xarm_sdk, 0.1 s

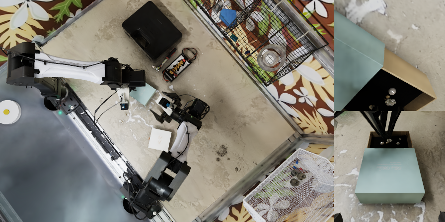R 322 -24 59, -26 89 -38, 96 28 -1, 94. L 265 134 55, 7 11 -99, -80 60 1, 20. Camera 278 -135 924, 6 7 -100, 77 -63 0
right.set_servo_cartesian([322.3, -23.8, 59.3, -178.1, -67.9, 104.5])
right.set_gripper_position(844)
left.set_servo_cartesian([264.9, 133.5, 54.6, 179.4, 7.3, -126.8])
left.set_gripper_position(181)

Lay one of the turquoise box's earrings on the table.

right.set_servo_cartesian([322.4, -23.8, 59.4, -178.2, -67.8, 104.5])
right.set_gripper_position(850)
left.set_servo_cartesian([263.2, 136.5, 33.5, 179.3, 7.2, -122.8])
left.set_gripper_position(187)
